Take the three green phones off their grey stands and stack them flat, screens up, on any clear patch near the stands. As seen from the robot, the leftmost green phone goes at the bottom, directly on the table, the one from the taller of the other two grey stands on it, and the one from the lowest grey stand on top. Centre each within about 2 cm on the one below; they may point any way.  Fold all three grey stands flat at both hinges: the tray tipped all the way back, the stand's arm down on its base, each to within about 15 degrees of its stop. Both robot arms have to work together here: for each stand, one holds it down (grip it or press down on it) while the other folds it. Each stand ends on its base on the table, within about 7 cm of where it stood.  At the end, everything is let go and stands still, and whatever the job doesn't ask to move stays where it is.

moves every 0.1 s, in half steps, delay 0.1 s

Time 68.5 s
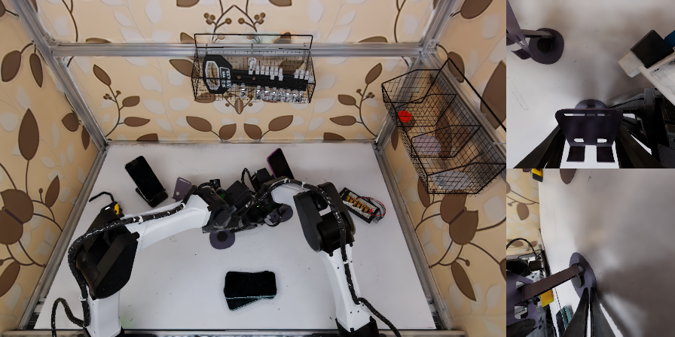C551 R483720363425561474549577540000 L475704363489589545598503520058

R515532506506502485500 L513532466542502515490
R515532506506502485500 L510534468542504515490
R515532506506502485500 L512536470542504515490
R515532506506502485500 L514536471542504515490
R515532506506502485500 L513540472542504515490
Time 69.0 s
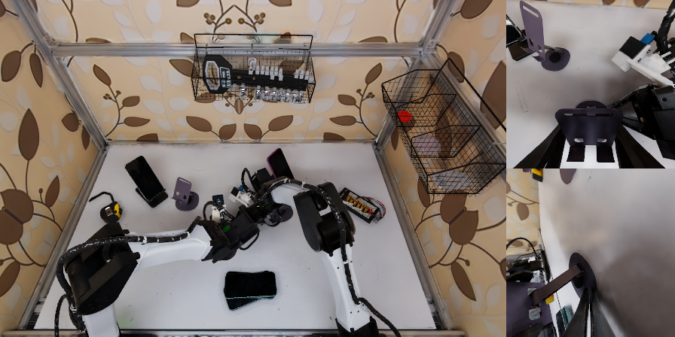C551 R483720363425561474549577540000 L476704358483569571598503520058

R515532506506502485500 L513542472542504515490
R515532506506502485500 L506556469534504513490
R515532506506502485500 L501568463524504510490
R515532506506502485500 L495574464498504506490
R515532506506502485500 L491578463474504504490
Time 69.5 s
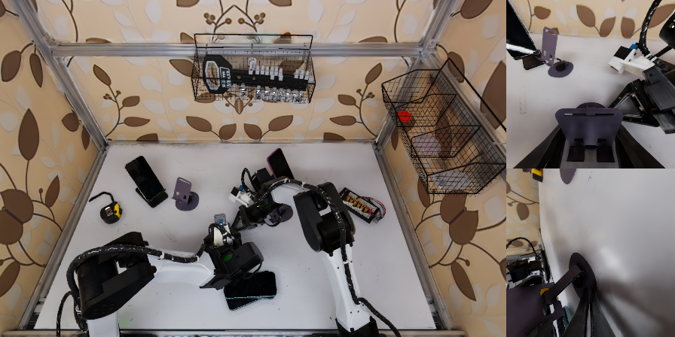C551 R483720363425561474549577540000 L476706355481547586598502520058

R515532506506502485500 L493572463452504502490
R515532506506502485500 L493572463438504500490
R515532506506502485500 L495572457424504497490
R515532506506502485500 L495570455419504495490
R515532506506502485500 L494570453417504495490
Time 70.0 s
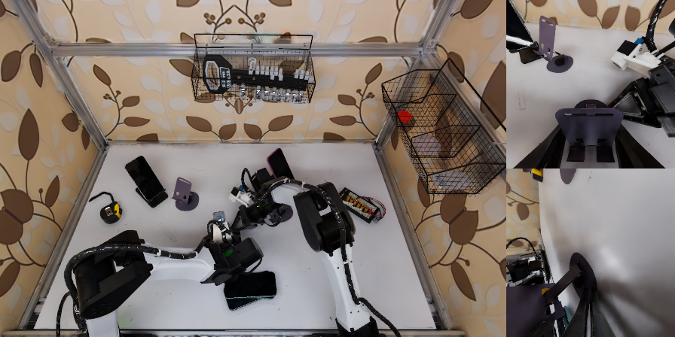C551 R483720363425561474549577540000 L476707355482557580598501522058

R515532506506502485500 L494568451417504495490
R515532506506502485500 L495564449417504495490
R515532506504502485500 L495562447419504494490
R515532506506502485500 L495560447419504494490
R515532506506502485500 L495556447421504494490
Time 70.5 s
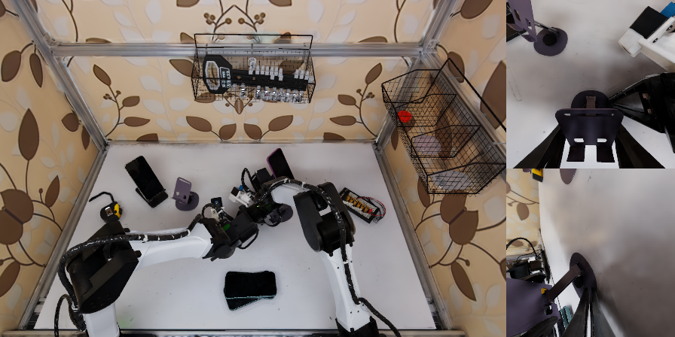C551 R483720363425561474549577540000 L476708355487581557598501522058

R515532506506502485500 L497554448421502494490
R515532506506502485500 L495550447423502495490
R513528505506502485500 L498546458427502496490
R511526507505502487500 L500544467433502497490
R511526507505502487500 L500542467447502499490
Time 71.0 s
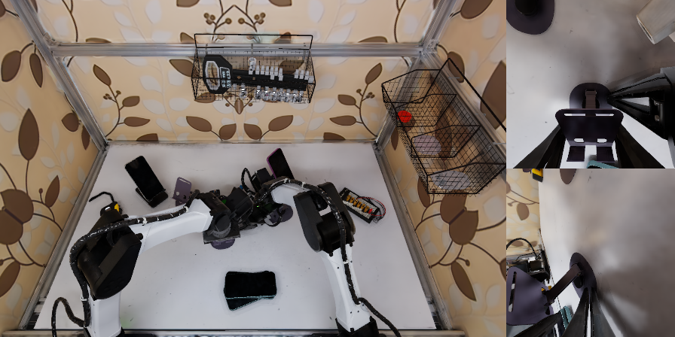C551 R483720363425561474549577540000 L476709355493596527598500522058

R506514510506500491500 L505528483467504500490
R501504513509500496500 L508514500486504498490
R501504513509500496500 L510514501490504499490
R501504513509500496500 L509516498492502500490
R501504513509500496500 L509516498492502500490
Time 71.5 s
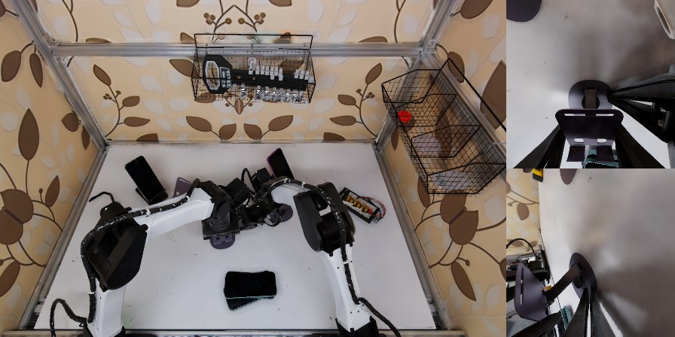C551 R483720363425561474549577540000 L476710355496599516598501522058

R501504511509500496500 L509516498492502500490
R501504511509500496500 L509516498492502500490
R501504511509500496500 L509516498494500500490
R501504511509500496500 L509516498494500500490
R503504511507500496500 L509516498
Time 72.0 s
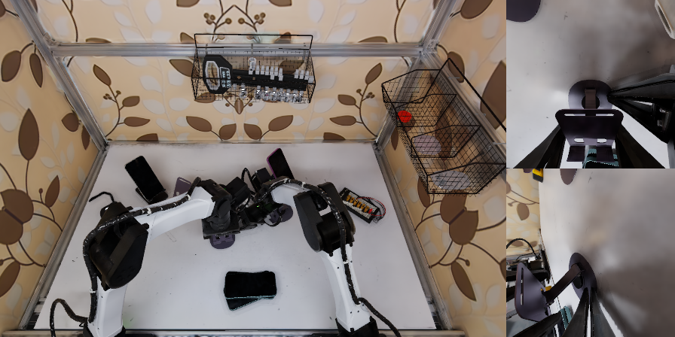C551 R483720363425561474549577540000 L476710355495599514598502521058

R501504511507500496500 L507514498
R501504511507500496500 L506514500
R501504511507500496500 L506514500
R501504511507500496500 L506514500
R501504511507502496500 L506512500
R501504511507502496500 L506512500
R501504511507502496500 L506514500
R501504511507502496500 L506512500
R501504511507502496500 L506514500
R501504511507502496500 L506514500
R501504511507502496500 L506512500
R506512510506502493500 L501518488494500500490
R508520510506502491500 L496522476489502501490
R513530507505502489500 L496526483487502503490
R515540504504502485500 L497528489485502502490
R515542504504502485500 L499530496497502505490
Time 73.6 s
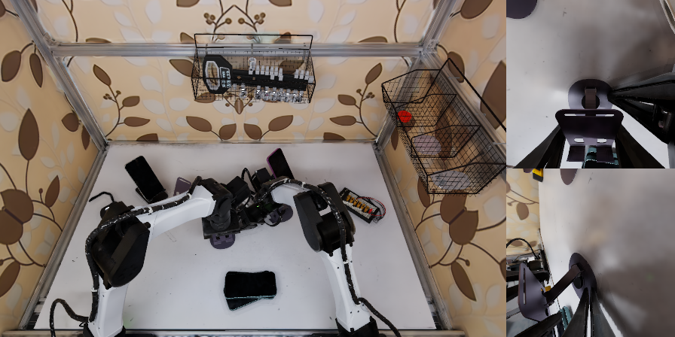C551 R483720363425561475549577541000 L476710355495599511598502522058

R515542504504502485500 L502532501512504509490
R515542504504502485500 L500538492528504513490
R515542504504502485500 L496542483539504516490
R515542504504502485500 L493548469533502515490
R515542504504502485500 L488550458520500511490
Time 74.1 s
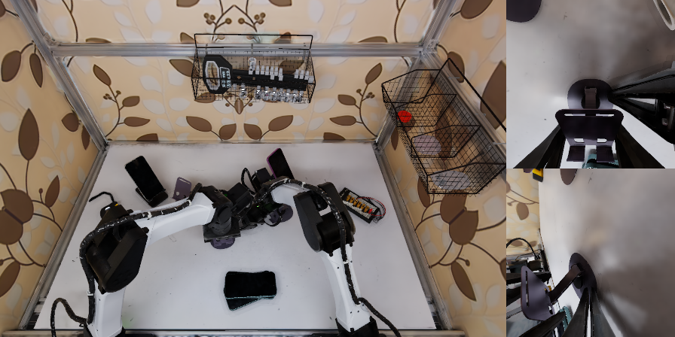C551 R483720363425561475549577541000 L477711354493597522598502520058

R515542504504502485500 L486550451494498507490
R515542504504502485500 L485546447472498503490
R515542504504502485500 L483548446452498502490
R515542504504502485500 L483558444437500502490
R515542504504502485500 L482570448432500501490
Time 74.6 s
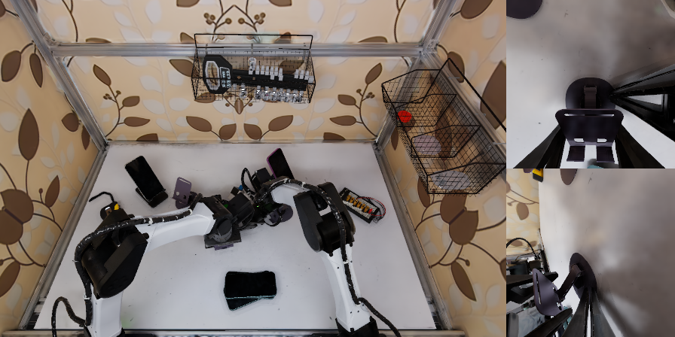C551 R483720363425561475549577541000 L477714353494597524597501522058

R515542504504502485500 L480578456433504503490
R515542504504502485500 L478568463449506505490
R516542502502502484500 L476552471463506507490
R500500500500500500500 L500500500500500500490
L500500500500500500490
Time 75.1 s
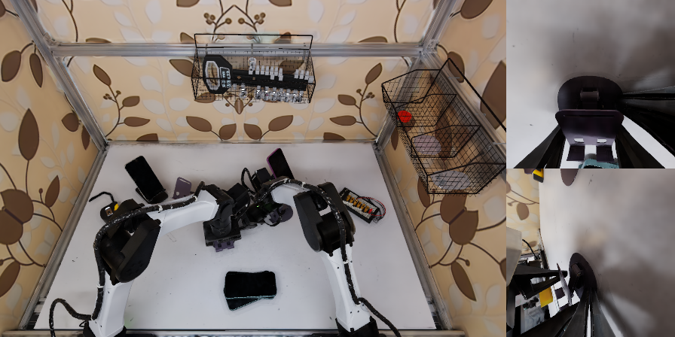C551 R483720363425561475549577541000 L477718352498600504597501525058

L499502502506500500490
L497502503
hold
R502500501
R503498503501502498500
R509494506502508494500
R516492508503514490500
R521490507503518488500
R525486507504520485500
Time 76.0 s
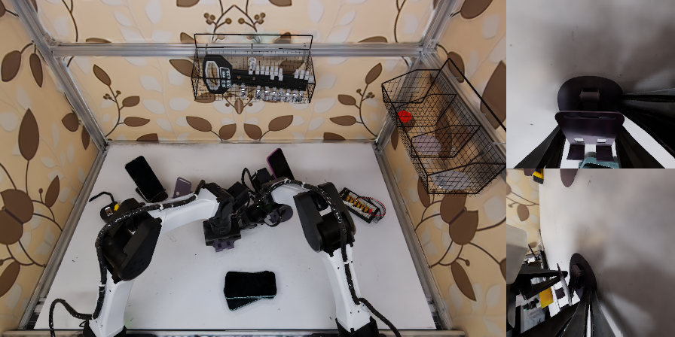C551 R483720363425561476550577540000 L477719352498600501597502524058

R522486504504516486500 L496502501506498502516
R518486503501512488500 L496502501506500502516
R514486502500508492500 L496500501505500503512
R512486501500506494500 L490494497
R512486501502506494500 L487490495502498507500
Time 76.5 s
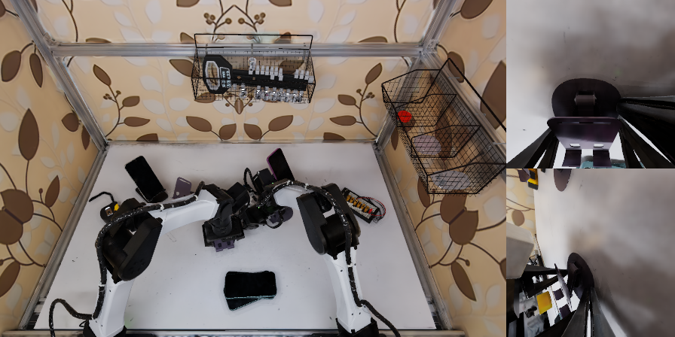C551 R485720364426565481555574538000 L478720353501600502597499524072

R512486501502506494500 L485484494502498507500
R511486499502504494500 L486474492
R502482499 L486462492
R499482496 L486442492
R497482495 L487422493
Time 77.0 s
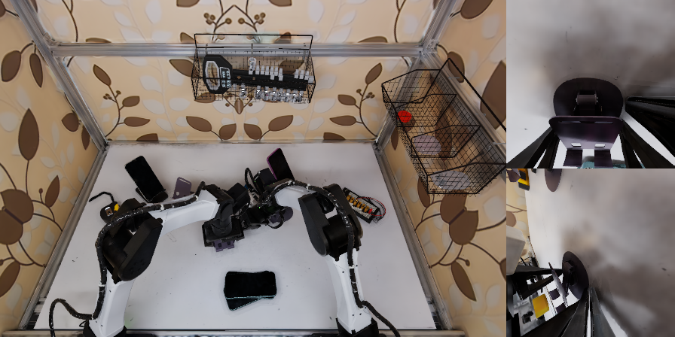C551 R487720364430569484561570538000 L478720353499600502597500524072

R498470493498500508500 L489404510506500500500
R500458494498500508500 L492394525511502499500
R496432507500502508500 L478406544519512497500
R488404524503506511500 L463422556527520499500
R482406530507506514500 L456442549525518500500
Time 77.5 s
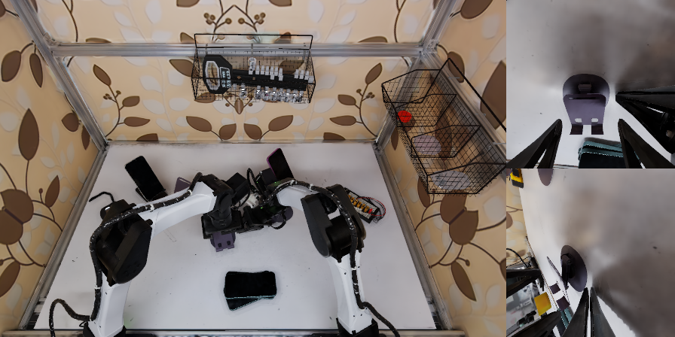C551 R490719362432572483564569534000 L478709355500600506598498522072

R463400548508508517500 L455452546527518501500
R448404557506510516500 L458458541527522501500
R437404566504514516500 L458458543531524500500
R445424554502510515500 L467454541530520497500
R433460545495510513500 L465450547532520496510
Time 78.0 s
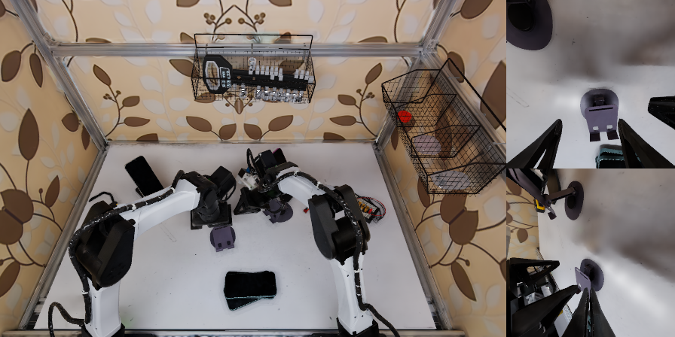C551 R486703373429571493566569531000 L469706361501599516599497511072

R418492539486508513500 L467450549534522494510
R402504545484508512500 L460450552536522495505
R417500532488506513500 L468452545532518496500
R420502531490506516500 L471446548534520496500
R417510532489506518500 L470444550536522495500
